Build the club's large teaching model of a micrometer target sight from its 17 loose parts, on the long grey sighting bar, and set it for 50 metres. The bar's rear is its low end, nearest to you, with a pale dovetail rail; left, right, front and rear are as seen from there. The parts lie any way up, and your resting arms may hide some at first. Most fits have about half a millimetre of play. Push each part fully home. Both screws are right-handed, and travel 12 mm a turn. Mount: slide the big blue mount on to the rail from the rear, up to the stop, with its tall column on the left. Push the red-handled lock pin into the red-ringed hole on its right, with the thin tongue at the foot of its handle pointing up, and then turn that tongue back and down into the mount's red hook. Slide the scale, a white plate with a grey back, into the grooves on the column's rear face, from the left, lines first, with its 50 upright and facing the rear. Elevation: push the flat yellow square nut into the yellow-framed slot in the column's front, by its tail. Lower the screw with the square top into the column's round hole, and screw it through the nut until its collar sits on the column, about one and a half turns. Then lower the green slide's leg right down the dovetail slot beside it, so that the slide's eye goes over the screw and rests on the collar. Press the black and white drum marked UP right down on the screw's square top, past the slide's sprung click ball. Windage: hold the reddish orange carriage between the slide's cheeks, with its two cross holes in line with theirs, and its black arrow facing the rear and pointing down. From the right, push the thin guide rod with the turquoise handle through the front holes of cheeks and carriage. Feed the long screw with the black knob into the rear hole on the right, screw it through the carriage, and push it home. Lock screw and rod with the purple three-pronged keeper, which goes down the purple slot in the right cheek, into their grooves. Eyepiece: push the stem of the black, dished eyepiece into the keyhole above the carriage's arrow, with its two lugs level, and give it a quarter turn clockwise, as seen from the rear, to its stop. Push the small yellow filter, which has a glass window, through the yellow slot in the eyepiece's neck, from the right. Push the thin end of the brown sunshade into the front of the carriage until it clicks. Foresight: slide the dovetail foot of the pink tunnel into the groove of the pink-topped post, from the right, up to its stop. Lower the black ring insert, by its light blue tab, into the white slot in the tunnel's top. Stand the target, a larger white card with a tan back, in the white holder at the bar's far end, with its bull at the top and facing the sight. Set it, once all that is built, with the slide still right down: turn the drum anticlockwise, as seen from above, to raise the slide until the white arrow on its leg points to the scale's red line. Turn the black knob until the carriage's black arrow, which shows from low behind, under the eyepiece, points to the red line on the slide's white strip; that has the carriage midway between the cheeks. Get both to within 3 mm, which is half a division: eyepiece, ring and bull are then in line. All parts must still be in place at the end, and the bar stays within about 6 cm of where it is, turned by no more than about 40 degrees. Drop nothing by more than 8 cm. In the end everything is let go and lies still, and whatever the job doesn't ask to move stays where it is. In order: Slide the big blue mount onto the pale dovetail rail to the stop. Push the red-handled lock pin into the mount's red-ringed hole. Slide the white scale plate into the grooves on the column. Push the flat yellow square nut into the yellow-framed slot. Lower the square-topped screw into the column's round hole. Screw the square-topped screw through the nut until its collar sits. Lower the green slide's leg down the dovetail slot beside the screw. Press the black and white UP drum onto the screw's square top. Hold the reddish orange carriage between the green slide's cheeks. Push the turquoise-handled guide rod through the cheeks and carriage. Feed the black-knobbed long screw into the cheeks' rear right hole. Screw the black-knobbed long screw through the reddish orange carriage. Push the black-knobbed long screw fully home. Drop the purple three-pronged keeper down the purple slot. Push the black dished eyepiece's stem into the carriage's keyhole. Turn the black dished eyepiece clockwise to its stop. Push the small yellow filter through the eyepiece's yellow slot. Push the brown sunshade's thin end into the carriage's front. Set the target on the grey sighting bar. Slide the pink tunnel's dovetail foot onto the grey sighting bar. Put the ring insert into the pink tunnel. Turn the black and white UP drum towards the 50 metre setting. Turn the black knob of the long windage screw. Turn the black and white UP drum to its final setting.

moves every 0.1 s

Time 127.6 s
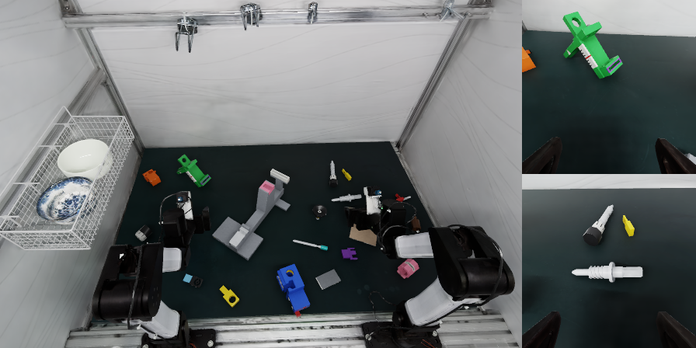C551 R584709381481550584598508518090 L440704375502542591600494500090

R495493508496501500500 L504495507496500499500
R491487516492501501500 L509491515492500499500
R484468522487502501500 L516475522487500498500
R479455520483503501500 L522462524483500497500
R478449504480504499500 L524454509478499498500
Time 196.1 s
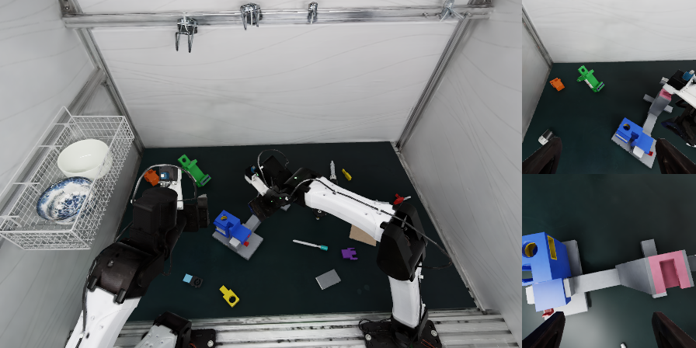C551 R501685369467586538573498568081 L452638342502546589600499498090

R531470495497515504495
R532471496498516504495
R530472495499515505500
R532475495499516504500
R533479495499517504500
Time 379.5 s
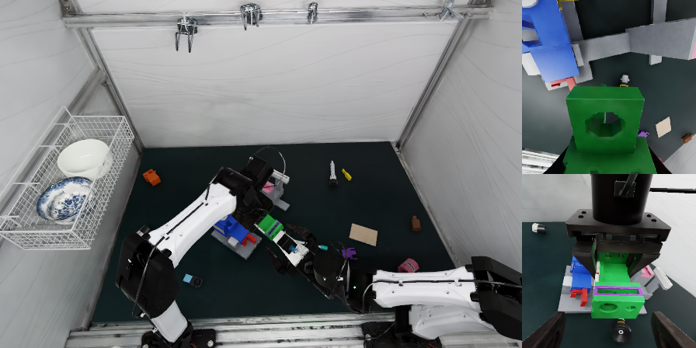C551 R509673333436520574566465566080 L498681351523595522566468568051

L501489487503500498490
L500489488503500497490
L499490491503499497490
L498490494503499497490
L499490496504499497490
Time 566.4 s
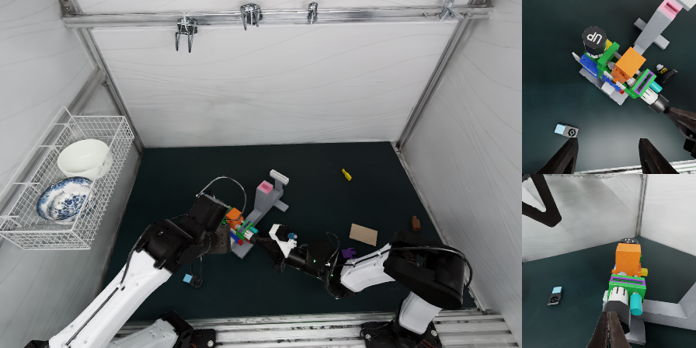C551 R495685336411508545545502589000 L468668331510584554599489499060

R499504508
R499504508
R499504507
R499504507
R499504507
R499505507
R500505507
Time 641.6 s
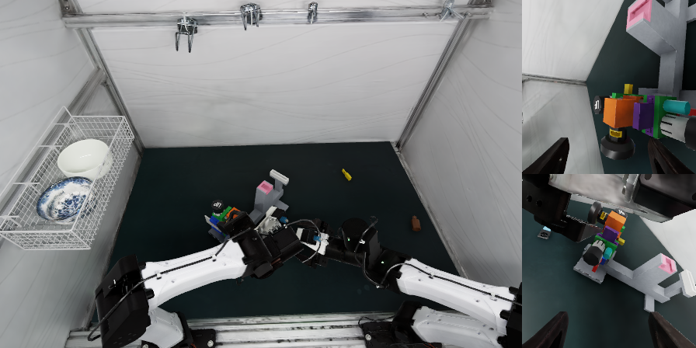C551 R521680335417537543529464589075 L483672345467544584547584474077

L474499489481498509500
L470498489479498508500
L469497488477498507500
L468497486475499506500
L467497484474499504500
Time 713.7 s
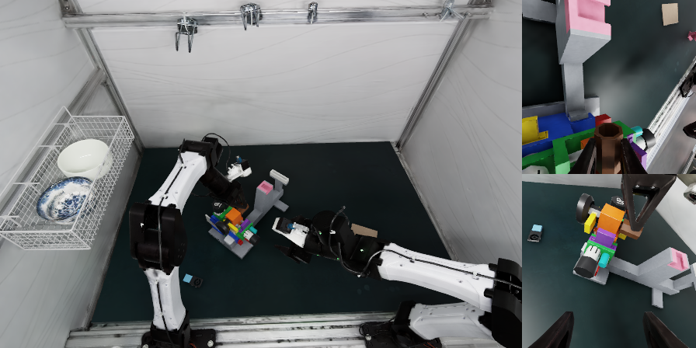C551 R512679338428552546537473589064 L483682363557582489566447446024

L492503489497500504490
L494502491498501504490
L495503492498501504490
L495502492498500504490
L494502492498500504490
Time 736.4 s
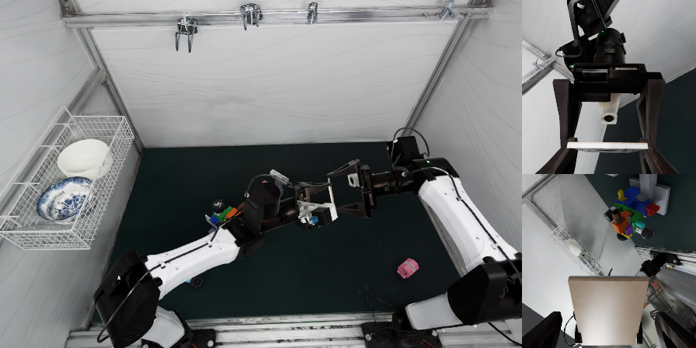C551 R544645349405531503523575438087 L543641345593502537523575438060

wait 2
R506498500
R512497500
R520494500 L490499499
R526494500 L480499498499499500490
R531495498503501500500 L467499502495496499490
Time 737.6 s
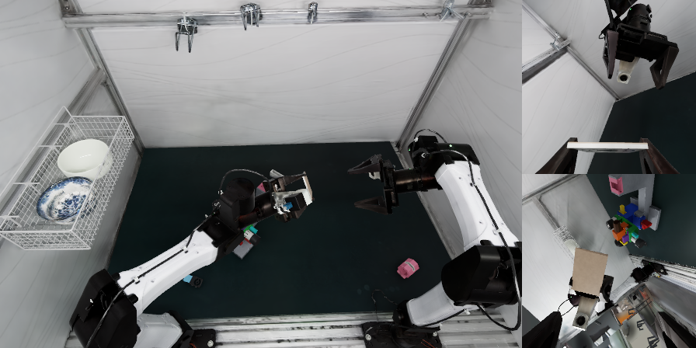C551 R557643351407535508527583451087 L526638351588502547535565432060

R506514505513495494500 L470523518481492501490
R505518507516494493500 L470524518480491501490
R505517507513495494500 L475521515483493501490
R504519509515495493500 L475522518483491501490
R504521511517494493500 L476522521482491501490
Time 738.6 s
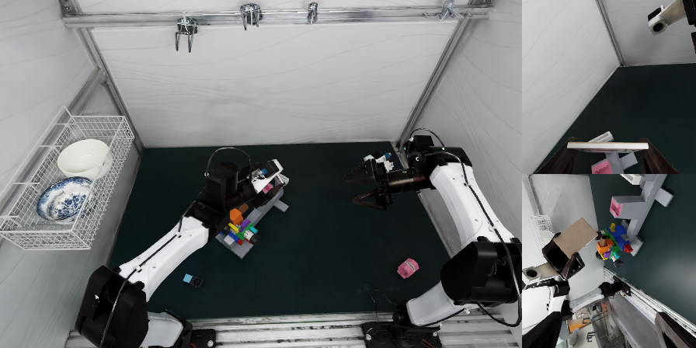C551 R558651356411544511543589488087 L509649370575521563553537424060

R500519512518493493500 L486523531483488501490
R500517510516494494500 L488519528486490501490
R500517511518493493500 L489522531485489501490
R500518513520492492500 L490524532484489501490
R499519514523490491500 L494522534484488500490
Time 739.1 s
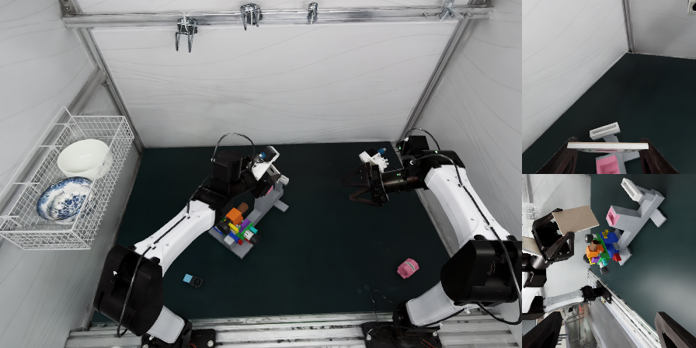C551 R557655359413548514549587508087 L507655380568531566562525425060

R498520516525490490500 L495523534484488500490
R498521517525490490500 L498521528486490500490
R498521518525490489500 L500519525487491500490
R498519519526490489500 L502518521489492500490
R498519519526490489500 L503516519489492500490
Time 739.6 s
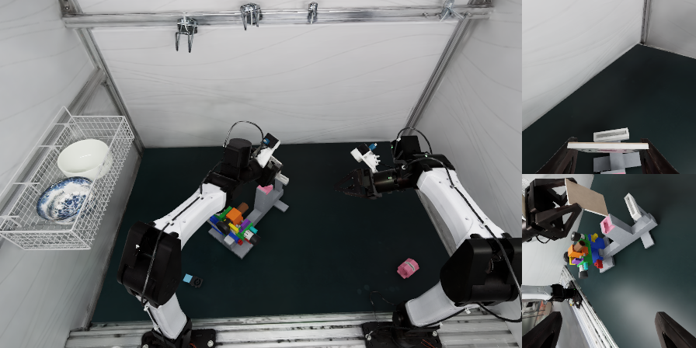C551 R555661364417553518555574539087 L509660393561539568570513430060

R498519519526490489500 L506517517490493500490
R498518519526490489500 L507516517490493500490
R497517520526490489500 L509517516491494500490
R497516520526490490500 L512517514491494499490
R496515520526491490500 L511519510492495499490
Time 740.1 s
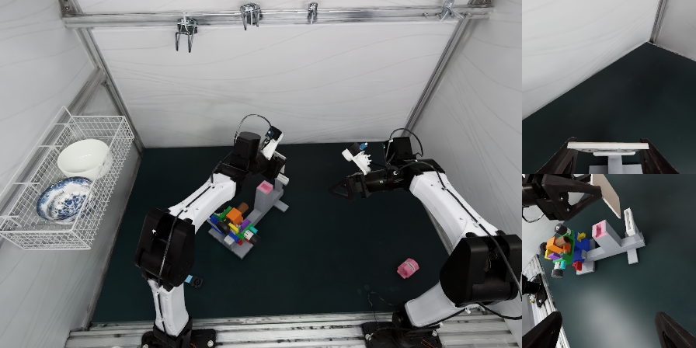C551 R553665369420556524555552565087 L512664401557544570576505435060

R496515521526491489500 L510521508492496500490
R496514521526491489500 L505517504494497501490
R496512521527491489500 L502512502496498501490
R496513521527491489500 L499507499497498501490
R496513520526492489500 L499505499
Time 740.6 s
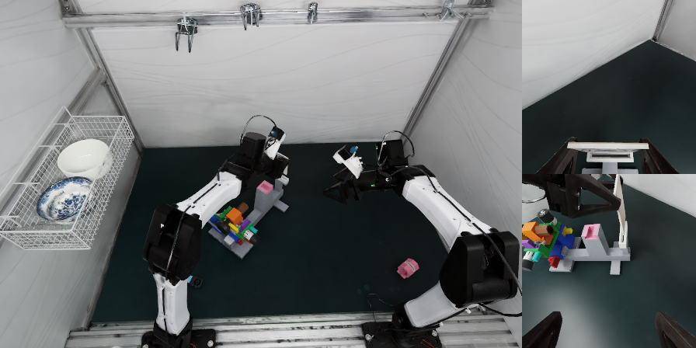C551 R550669375424556532550520584087 L514668404555546569578500438060

R496510520526492489500 L499505499
R497508519524493489500 L500505498
R498507517520495491500 L500505498
R498507515518495492500 L500504499
R498508514517496492500 L499503499
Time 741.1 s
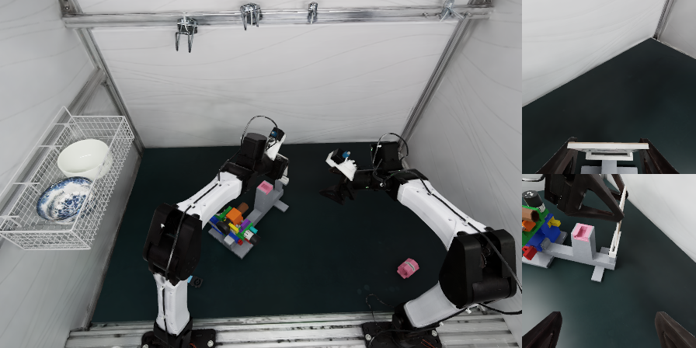C551 R548670379426554540543493590087 L514669403554548569579500438060

R498508513516496492500 L499502500
R499508512515496493500
R500507511514497494500
R501508509510498495500
R500507507506499497500
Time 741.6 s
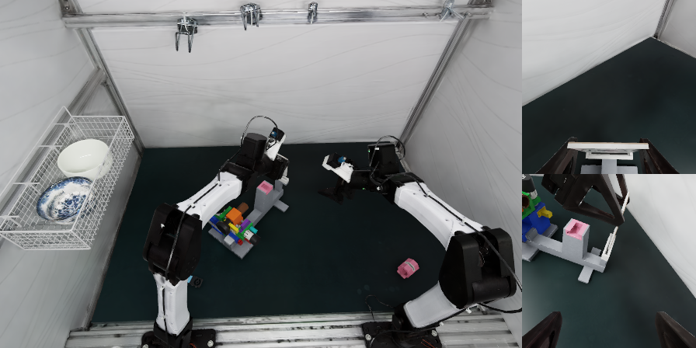C551 R547671382427552545538476589087 L514669403554548569579500438060

R500506505503500498500
R501507504
R501507503
R501507503
R501507502
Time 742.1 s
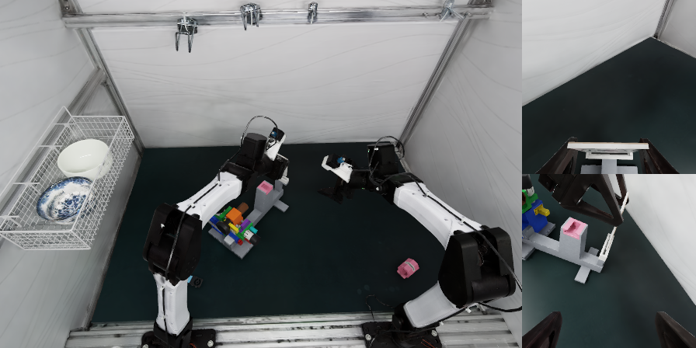C551 R547671383428552546537474589087 L514669403554548569579500438060

R501505502
R500502501
hold
hold
hold
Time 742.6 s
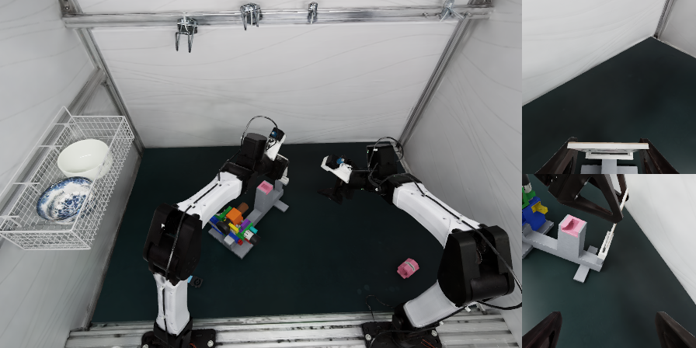C551 R547672383428552546538473589087 L514669403554548569579500438060

hold
L501502500
L501504500499501501490
L501506500
L501507500
L501505500
L501504499499501501490
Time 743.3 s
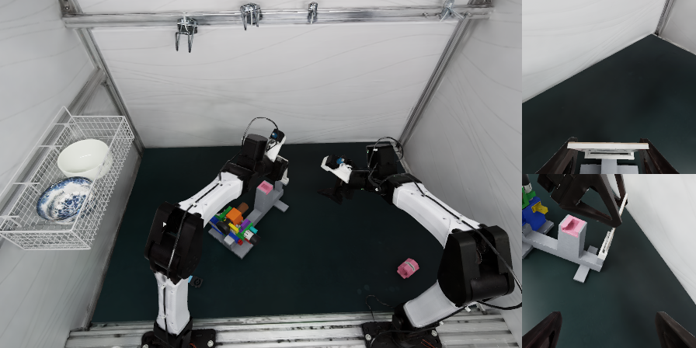C551 R547672383428552546538473589087 L514671403554550568579499438060

L501505499
L501505500
L501504500
L501502499
hold
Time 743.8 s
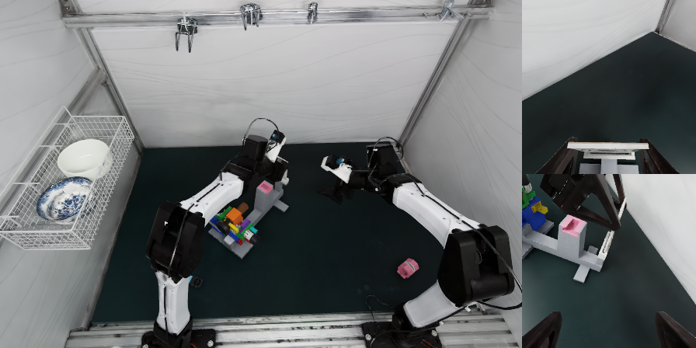C551 R547672383428552546538473589087 L514673403554550568579499438060

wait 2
L500501499
L500503499
L500505499
L500508499
L500510498
L500513498
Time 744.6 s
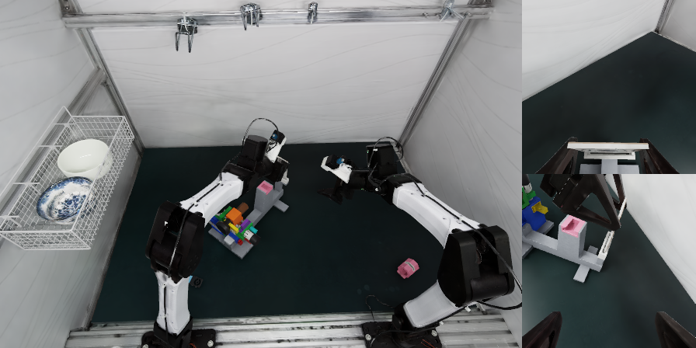C551 R547672383428552546538473589087 L514673403554550568578499438060

L499514498
L499517498498500501490
L499520498
L499521498497500502490
L499521498497500502490
L499521498497500502490
L499521498497500502490
L499521498497500502490
L499521498497500502490
L499521498497500502490
L499521498497500502490
L499521498497500502490
L499521498497500502490
L499521498497500502490
L499521498497500502490
L499521498497500502490
L499521498497500502490
L500500500500500500490
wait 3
L501498499
L501495498
L501491497501500499490
L500488497
L500488497
L501489497
L501489497
L501488497
L500488497
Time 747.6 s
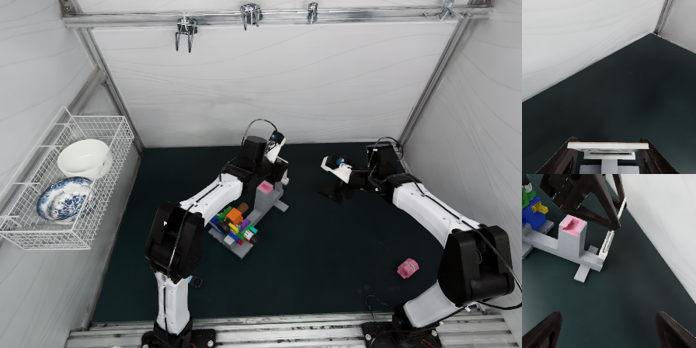C551 R547673383428553546538474589087 L514673403555549568578499438060

L500489497
L501489497
L500489498
L500488499
L500488499503500499490
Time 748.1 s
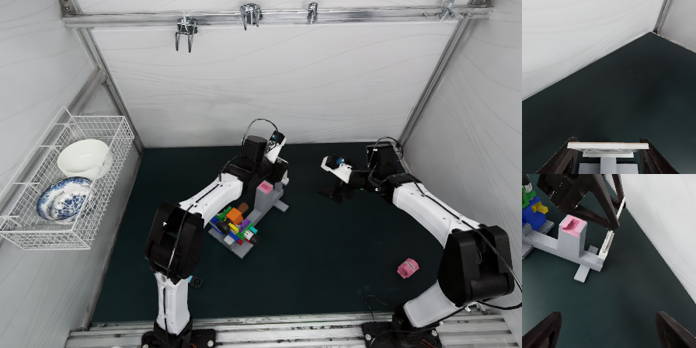C551 R547673383428553546538474589087 L514672403555550567578499437060

L500490500
L500494500
hold
hold
L500501502
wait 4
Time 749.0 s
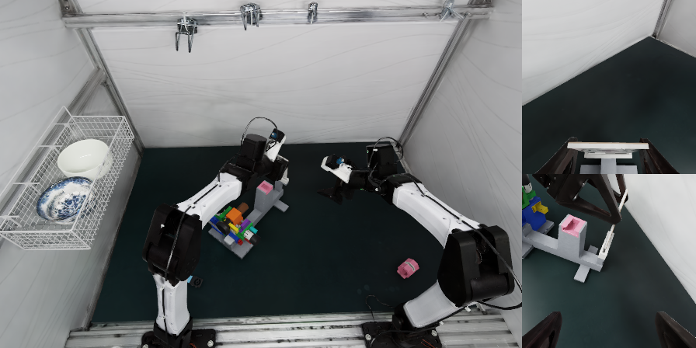C551 R547673383428553546538474589087 L514669402555548568578500437060

hold
L500502501
L500502500
L500503500
L500503500
L500503500
L500503500
L500503500
L500503500
L500503500
L500503500
L500505500
L500508500498500500490
L500510501
L500512501497500501490
L500513501497500501490
L500515501497500501490
L500516501496500501490
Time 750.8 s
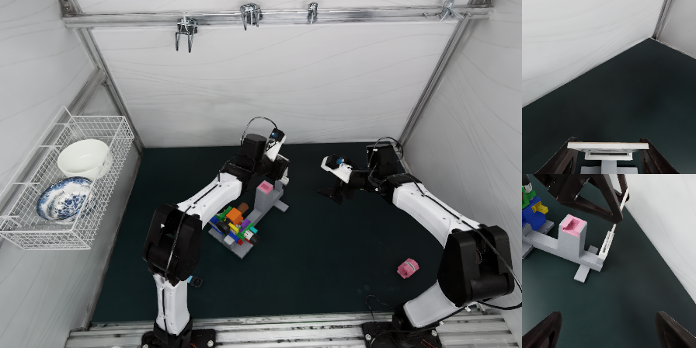C551 R547673383428553546538474589087 L514669403555547569578500437060

L500517501496499501490
L500516501497499501490
L500515501497500501490
L500514500497500501490
L500514500497500501490
L500514500497500501490
L500514500497500501490
L500513500497500501490
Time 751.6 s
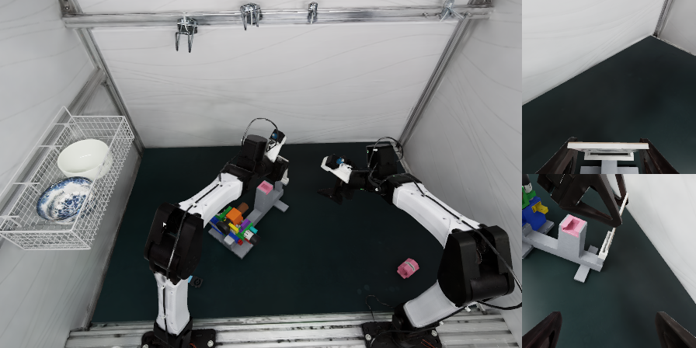C551 R547673383428553546538474589087 L515671403555548568578500438060

L500510500
L500506499
L500504499
L500503499
L500503499
L500503499
L500503499
L500503499
L500503499
L499503499
L500503499
L499503499
L500505499
L500506499
L500509498
L500511498498499500490
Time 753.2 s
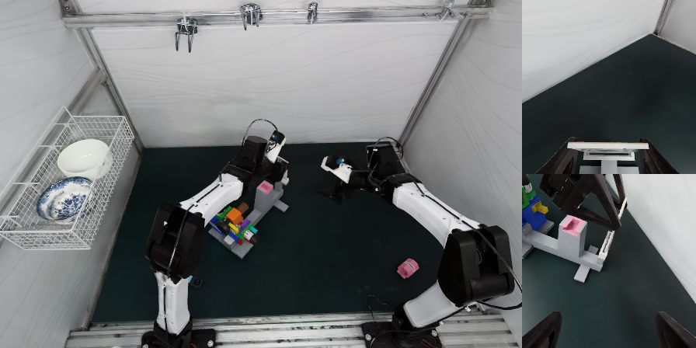C551 R547673383428553546538474589087 L515672403555549568578500438060

L500514498
L500516498497500501490
L500517498497500502490
L500520498496500502490
L500523498496500502490
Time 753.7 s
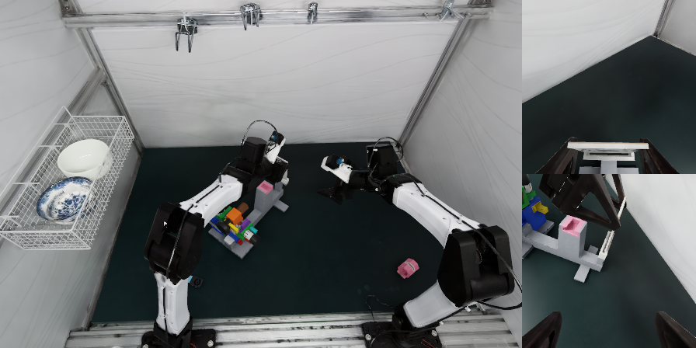C551 R547673383428553546538474589087 L514672403555547569578499438060

L500524498495500503490
L500524498495500503490
L500524498495500503490
L500524498495500503490
L500524498495500503490
L500524498495500503490
L500524498495500503490
L500524498495500503490
L500524498495500503490
L500524498495500503490
L500524498495500503490
L500524498495500503490
L500524498495500503490
L500524498495500503490
L500500500500500500490
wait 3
L500499500499500501490
L501496499498500502490
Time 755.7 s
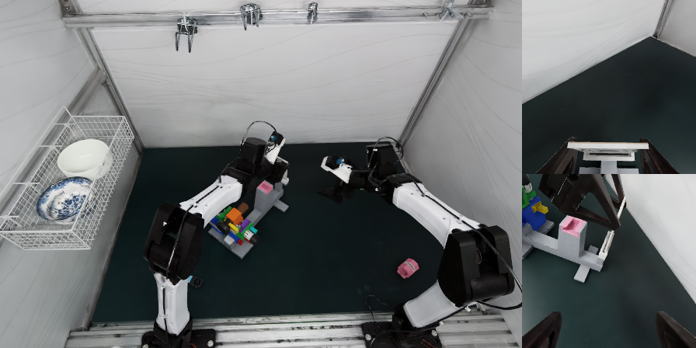C551 R547673383428553546538474589087 L514672403555547569578499438060

L500493499499500501490
L500488499
L501485500
L500485500
L500485499
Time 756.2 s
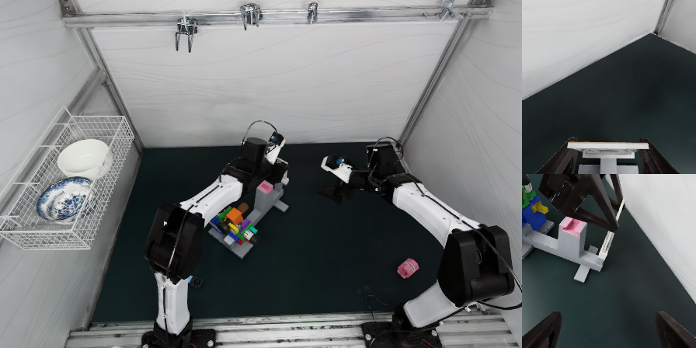C551 R547673383428553546538474589087 L514673403555549568578499438060

L500485499
L500485499
L500485499
L500487499
L500488500
L500489500503500499490
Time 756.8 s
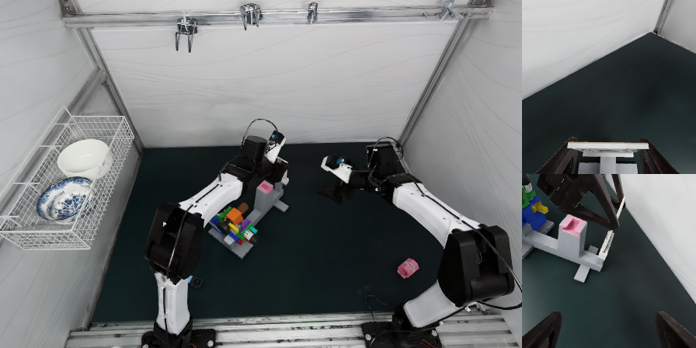C551 R547673383428553546538474589087 L514672403554550567578498438060

L500490500503500499490
L501490500503500499490
L500490500503500498490
L500491500503500498490
L500491501503500499490
L500494501
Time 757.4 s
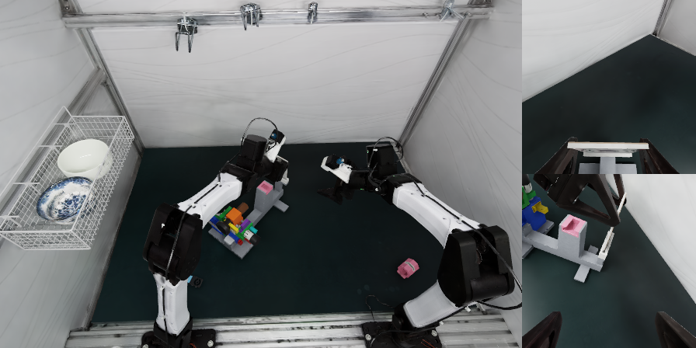C551 R547673383428553546538474589087 L514671402555549568578499438060

L500497502
hold
hold
hold
hold
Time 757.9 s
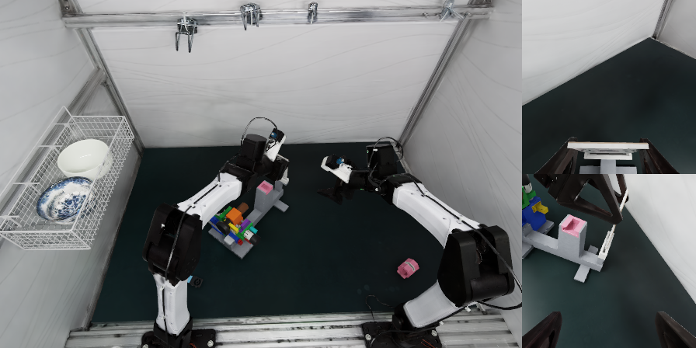C551 R547673383428553546538474589087 L514669403555547569578499438060

L500502500
L500503500
L500503500
L500503500
L500503500
L500503500
L500503500
L500503500
L500503500
L500503500
L500503500
L500502500
L500505500
L500507500
L500508500498500500490
L501508501
L501507502
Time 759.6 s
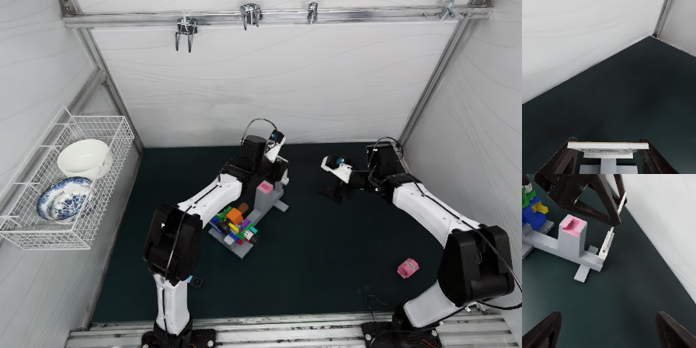C551 R547673383428553546538474589087 L514671402555548568578499438060

L501508502498500500490
L501510502
L501511502
L501511502
L501511502
L501511502
L501511502
L501510502
L501508501
L500504500
hold
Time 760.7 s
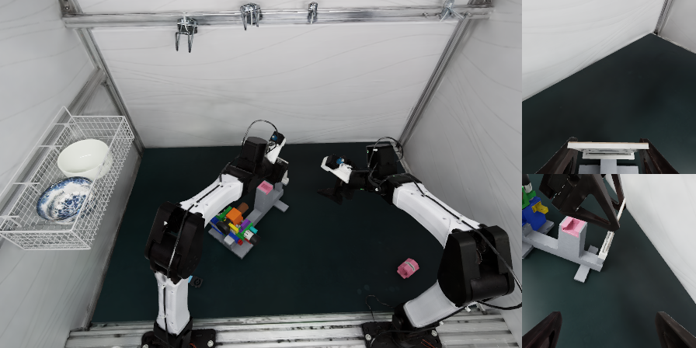C551 R547673383428553546538474589087 L515673403555549568578499438060

hold
L501502499
L501504500499500501490
L500505500
L499508500
L499511500
L499514499
L499512499
L499509499498500501490
L499508499
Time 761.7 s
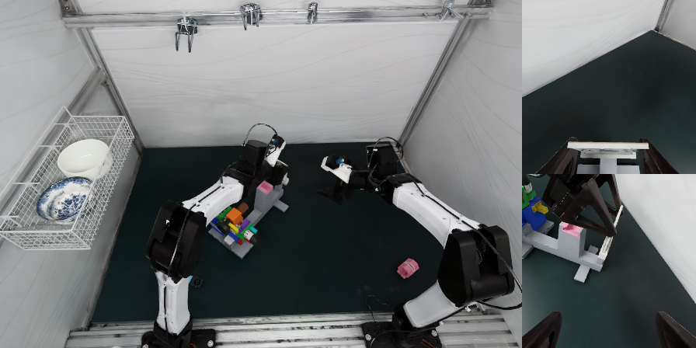C551 R547673383428553546538474589087 L514676403555549568578499438060

L499510499
L499510498
L499509498
L499510498
L499509498
L499509498
L499509498
L499509498
L499509498
L499509498
L499509498
L500509498
L500509498
L499509498
R513503500500502499500 L499506499498500501490
R526505500499505497500 L500502499499500500490
R538509498498507495500 L501502499499500500531
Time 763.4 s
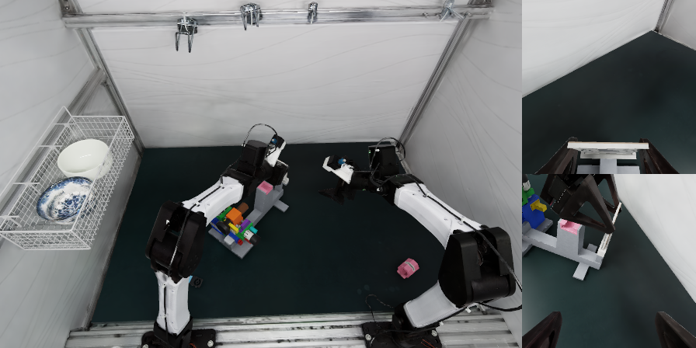C551 R550673383430553547539473588087 L514676403555549568578499438064

R547512496497508494500 L501503499499500500531
R545515494496508494500 L500501500500500500520
R544517490495507493500 L500496500
R544518488495507493500 L500491501
R545517487494507493500 L501489501
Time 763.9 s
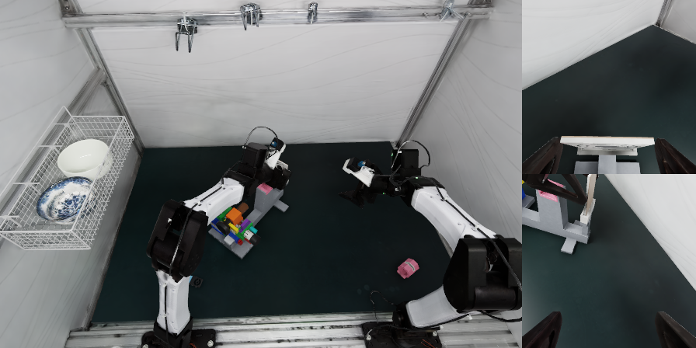C551 R566675382438558553546473584087 L514680402554551567578498438089

R545517484494508493500 L496486498
R544517482494507493500 L492483495
R543518479493507493500 L488481491
R543517477493507493500 L487476487
R542518475492507494500 L483469487503501499500
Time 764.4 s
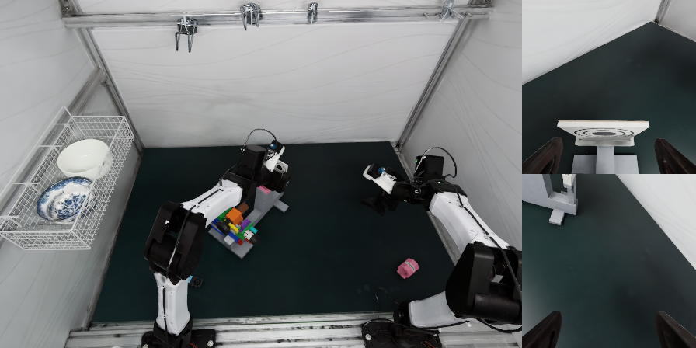C551 R583679377448564556553473580087 L513681400555552565578497437089

R539519473492507494500 L482466488503501499500
R538519470491507495496 L478469487501503501500
R536518467491507495500 L477474484500505502500
R535517467491507495500 L476478482499506503500
R532517464490507496500 L474477480499508503500
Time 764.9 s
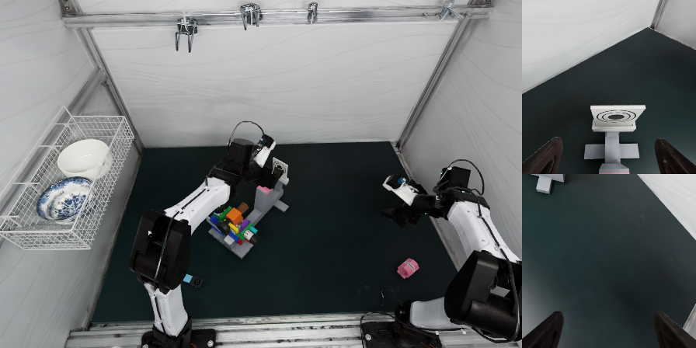C551 R600683367459571557562475575084 L506671397557551564576497435089

R530518461489507497500 L472477477498511504500
R529519460489507498500 L471476476498512504500
R526519457489506498500 L471476477499514504500
R523518455489506499500 L473473478500517503500
R519517454489506500500 L476470478501518502500
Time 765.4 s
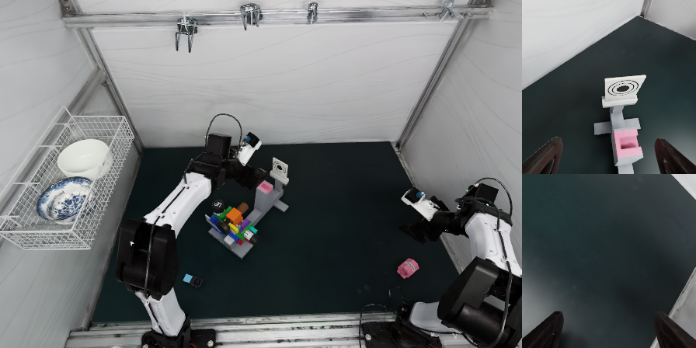C551 R613687354468577556569479569084 L494667392562557554568497427089

R515516452489506501500 L477473482501520501500
R511517450488506502500 L479476484502521500500
R508517450488506503500 L482481487501521500500
R503517449488506505495 L482494495500521498500
R499517448488506506495 L481506500498522497500
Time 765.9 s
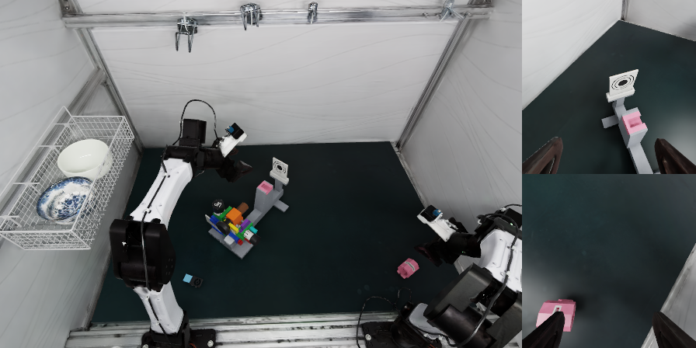C551 R621691338475581553577484561081 L484660393572554543552500414089

R495516451489505506500 L482509501498520496500
R489515456490504508500 L482505500498518493500
R486515462492503508500 L486498496500516492500
R484514467493502509500 L488493495501514491500
R484512472493502508500 L490493494500511491500
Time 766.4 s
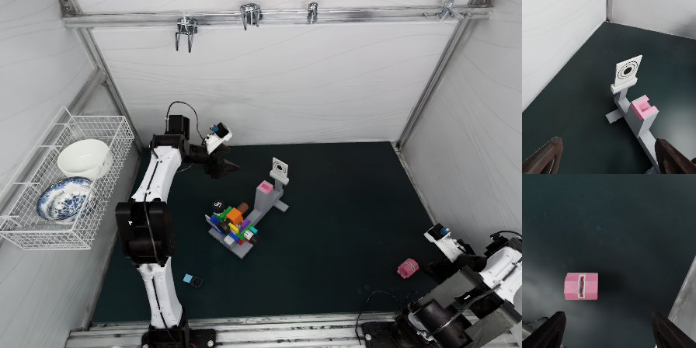C551 R621695325476584550583491555080 L475663397581550531538497407089

R486510477494501508500 L492494494499509492500
R487507483495500507500 L497495492499507493500
R487509486495500507500 L497493491499506494500
R486510489496500507500 L497491491499505494500
R486511489496501507500 L495490493499504494500
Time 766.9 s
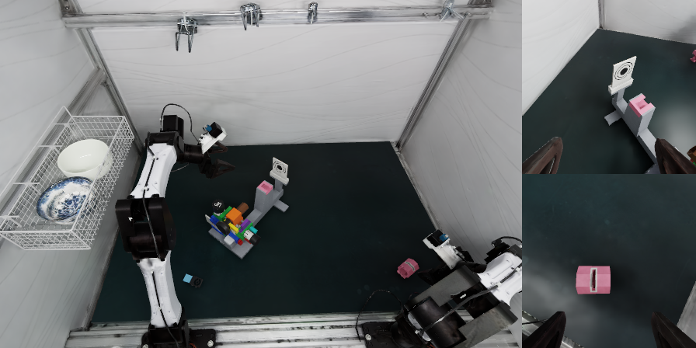C551 R619697321474584548583494555080 L473663397585545527532497405089

R488511490496501507500 L493491494498503494500
R489511491496501506500 L493491493498503494500
R490510492497501506500 L495492493498503494500
R492507493497501505500 L498493493498503495500
R494504494498501504500 L500494493498503496500
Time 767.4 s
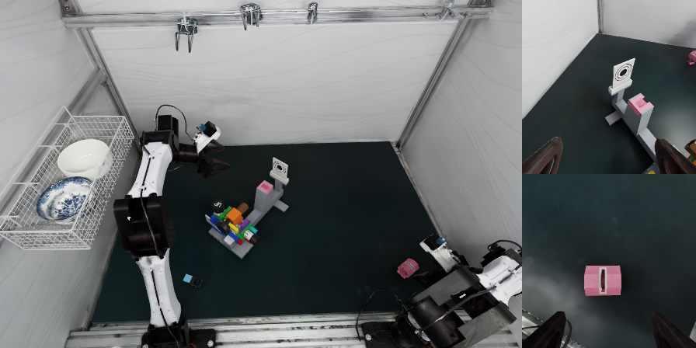C551 R617700320472584547584498554080 L470661397587542527531496405089

R495503495498500504500 L501494494498502496500
R495503495498500504500 L501495494498502497500
R495503495498500504500 L501495494498502497500
R494503495497500504500 L500495495498501497500
R494503496498500504500 L500497497
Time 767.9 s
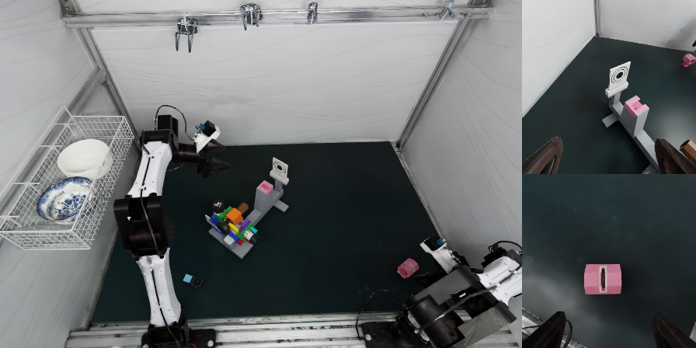C551 R617700320472584547584498554080 L471660396588540525529495404089

R495502497498500503500 L499499498
R496501498
R498500499
hold
hold
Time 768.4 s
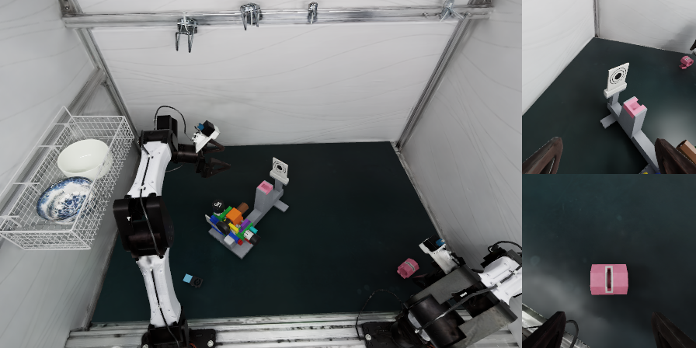C551 R616701319470584546584501554080 L470660396589539524529494405089

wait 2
R499503502
R498505504500499500500
R497508506
R499509509
R501509509
R502509510
